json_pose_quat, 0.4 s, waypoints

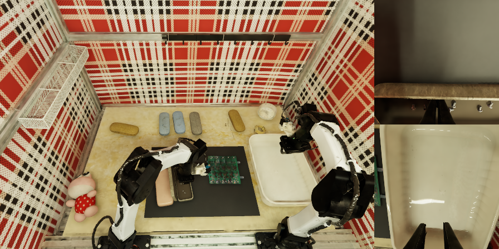R 314 -361 174, 16 2 -99, 9 -100 0, 20. L 263 75 20, -2 8 -100, -99 -15 1, 4. Camera -128 80 895, 64 -3 -77, -2 -100 1
{"right": {"position": [0.314, -0.361, 0.174], "rotation": [0.005, -0.996, -0.046, -0.079], "gripper": 0.020}, "left": {"position": [0.263, 0.075, 0.020], "rotation": [0.023, -0.757, 0.652, 0.032], "gripper": 0.004}}

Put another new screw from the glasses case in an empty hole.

{"right": {"rotation": [0.006, -0.996, -0.046, -0.080]}, "left": {"position": [0.268, 0.065, 0.058], "rotation": [0.019, -0.763, 0.646, -0.022], "gripper": 0.000}}
